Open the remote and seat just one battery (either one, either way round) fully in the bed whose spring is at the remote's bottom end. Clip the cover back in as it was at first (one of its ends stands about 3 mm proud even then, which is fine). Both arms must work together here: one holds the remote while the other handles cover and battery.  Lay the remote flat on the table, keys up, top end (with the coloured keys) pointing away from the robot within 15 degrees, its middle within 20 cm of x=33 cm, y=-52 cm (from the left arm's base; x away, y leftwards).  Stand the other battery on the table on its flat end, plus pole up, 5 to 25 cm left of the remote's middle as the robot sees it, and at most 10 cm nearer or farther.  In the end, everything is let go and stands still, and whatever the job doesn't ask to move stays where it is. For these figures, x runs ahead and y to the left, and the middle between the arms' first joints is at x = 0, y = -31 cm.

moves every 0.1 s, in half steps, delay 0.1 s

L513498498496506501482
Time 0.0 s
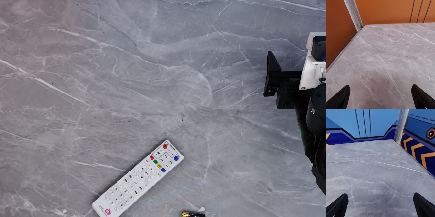C571 R562670336500532595600496501094 L402673281446537576584512553093

L526498498491512501482
L550494496483524501490
L571488494477534501500
L587490493470544501500
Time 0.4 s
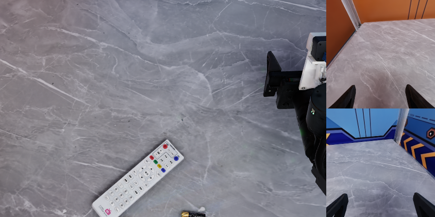C571 R562670336500532595600496501094 L406672280451541577587514548076

L594498491466546501500
L594504491461548502500
L594504489461548502500
L592502489461548502500
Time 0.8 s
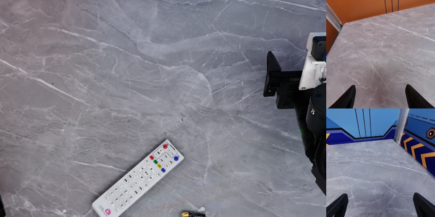C571 R562670336500532595600496501094 L420671279468553579595520525076

L593502487461548502500
L594500485461548502500
L593500481462548500500
L592498478464548501500
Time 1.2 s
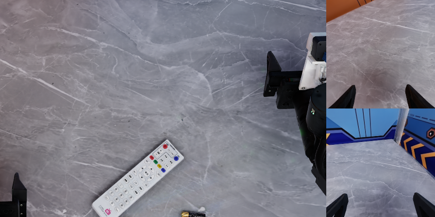C571 R562670336500532595600496501094 L434670278485566574597523500076

L592496478464548501500
L592494478464548501500
L592496478462548500500
L590502475460548499500
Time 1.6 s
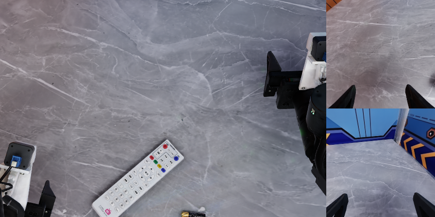C571 R562670336500532595600496501094 L448668277500576565594522475076

L590506471460548499500
L589504468460548499500
L589502468462548500500
L589500468462548500500
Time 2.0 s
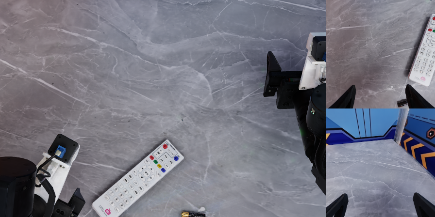C571 R562670336500532595600496501094 L461667275512586550586516451076

L589500467460548499500
L583504467462544500500
L575506466462540500500
L549508466471528499500
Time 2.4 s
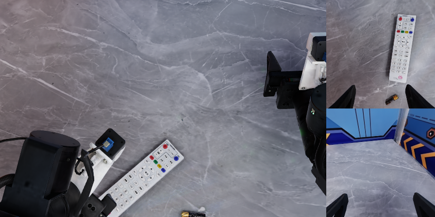C571 R562670336500532595600496501094 L474667274520592533573508433076

L533520471475518498500
L523530474480512497500
L521528482484510499500
L518526489488508498500
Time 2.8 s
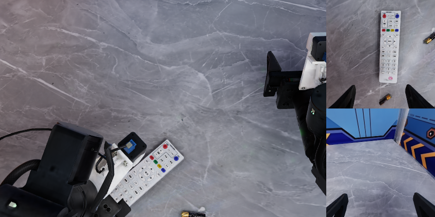C571 R562670336500532595600496501094 L478671272520595523569503428076

L520518492491506495500
L516516495493504496500
L518518497496504494500
L516518497496502494500
